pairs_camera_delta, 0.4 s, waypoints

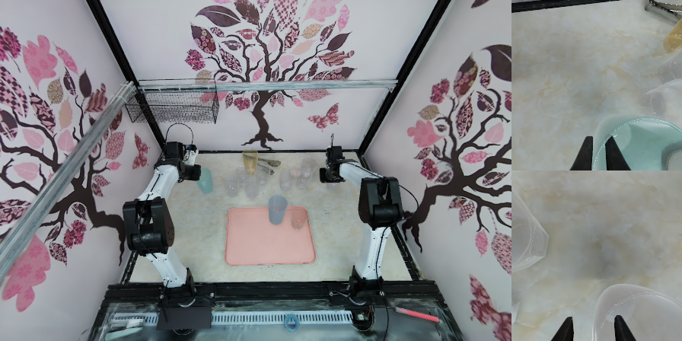R 358 37 1041, 11 21 97, 99 -2 -11, 34. L -267 13 942, 16 10 98, 98 8 -17, 11. Camera 896, -1 -64 -77

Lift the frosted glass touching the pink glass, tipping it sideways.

R: position x=+4 y=-5 z=+3 rotation rx=+1.2 ry=+0.4 rz=+0.6 grip=-12 | L: position x=+97 y=+69 z=-42 rotation rx=+0.4 ry=+0.8 rz=+0.4 grip=-5
